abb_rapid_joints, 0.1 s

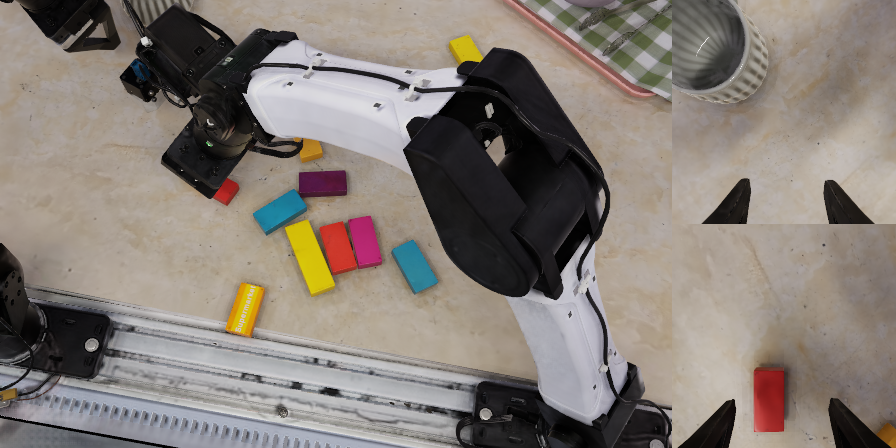R joints 63 123 93 -38 -3 -8, 237 141 57, 16 37 -91, 93 -36 2, 66. L joints 5 96 71 -50 14 43, 356 296 112, 28 -23 -93, -65 -76 0, 50. Camera -111 -66 717, 40 6 -92, 17 -99 1
T_ROB_R: MoveAbsJ [62.6,123.4,93.4,-37.7,-3.5,-7.7], vmax, fine, tool0;
T_ROB_R: g_MoveTo 65.6;
T_ROB_L: MoveAbsJ [5.3,95.8,70.7,-50.3,14.1,43.3], vmax, fine, tool0;
T_ROB_L: g_MoveTo 49.7;

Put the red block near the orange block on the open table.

T_ROB_R: MoveAbsJ [62.9,124.3,94.6,-38.4,-3.9,-7.7], vmax, fine, tool0;
T_ROB_R: g_MoveTo 65.5;
T_ROB_L: g_MoveTo 48.6;
